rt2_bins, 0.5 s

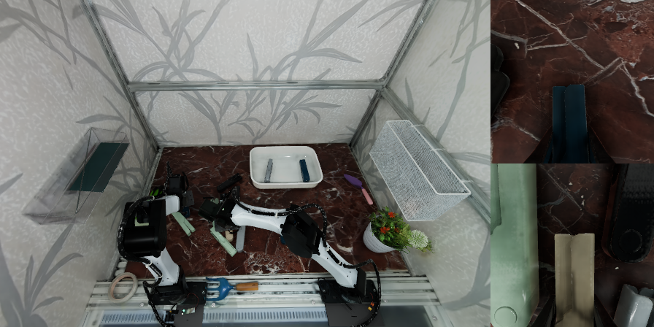R 259 139 20, 33 5 -94, 15 -99 0, 30. L 383 355 18, 54 16 -83, 28 -96 0, 30. Camera -121 61 882, 64 0 -77, -1 -100 -1

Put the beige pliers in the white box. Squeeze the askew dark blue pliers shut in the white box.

0 128 128 139 128 128 128 183 128 128 128 128 128 128 184
